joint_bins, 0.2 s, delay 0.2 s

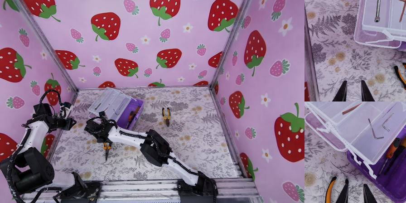R joints 67 137 122 -46 32 38, 316 178 112, 65 15 -74, 30 -95 7, 24. L joints 26 82 62 -42 22 35, 337 393 161, 55 -15 -82, -27 -96 0, 22. Camera -121 -100 900, 63 2 -78, -2 -100 -3

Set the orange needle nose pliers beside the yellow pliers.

138 136 143 107 135 150 100 128 128 128 128 128 128 63
